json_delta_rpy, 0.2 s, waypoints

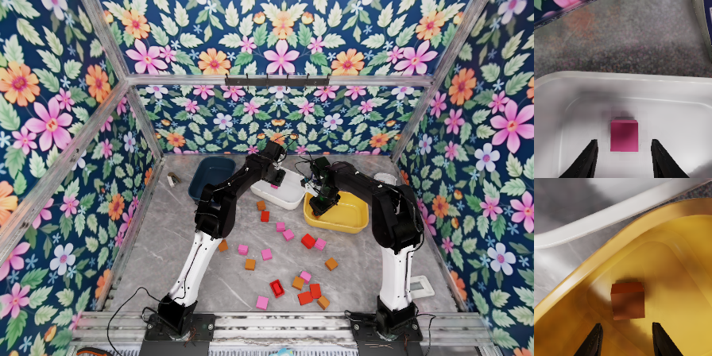R 391 -159 55, 9 3 -100, 62 -78 3, 45. L 547 13 63, 47 -25 -85, -47 -88 0, 52. Camera -152 50 875, 65 0 -76, 0 -100 0

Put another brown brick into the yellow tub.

{"right": {"position": {"x": -26.4, "y": 9.7, "z": 55.8}, "rotation": {"roll": 1.7, "pitch": -3.7, "yaw": -7.0}}, "left": {"position": {"x": -35.5, "y": 14.8, "z": 43.0}, "rotation": {"roll": 1.7, "pitch": 4.1, "yaw": 2.0}}}
